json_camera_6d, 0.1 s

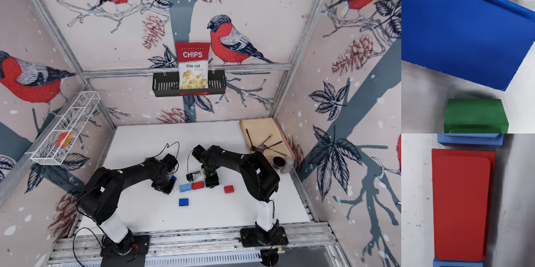R 48 252 892, 2 66 75, -23 -73 65, 73. L -181 301 872, 2 67 74, 96 20 -21, 31. Camera 871, -2 -66 -75
{"right": {"position": [0.048, 0.252, 0.892], "rotation": [-0.974, 0.184, -0.135, -0.228, -0.728, 0.647], "gripper": 0.073}, "left": {"position": [-0.181, 0.301, 0.872], "rotation": [0.289, -0.715, 0.637, 0.957, 0.205, -0.205], "gripper": 0.031}}

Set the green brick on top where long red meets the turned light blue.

{"right": {"position": [0.067, 0.229, 0.845], "rotation": [-0.979, 0.167, -0.117, -0.202, -0.728, 0.655], "gripper": 0.074}, "left": {"position": [-0.178, 0.278, 0.848], "rotation": [0.313, -0.708, 0.633, 0.950, 0.224, -0.220], "gripper": 0.020}}
